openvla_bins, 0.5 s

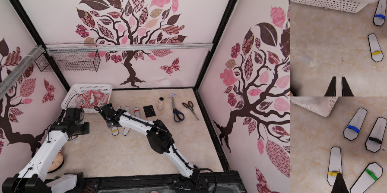R -211 171 914, -25 21 94, 91 -29 30, 0. L -364 199 816, -5 25 97, 99 -10 8, 12. Camera 894, 0 -66 -75

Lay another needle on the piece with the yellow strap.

116 140 137 127 129 125 0 128 128 128 128 128 128 33
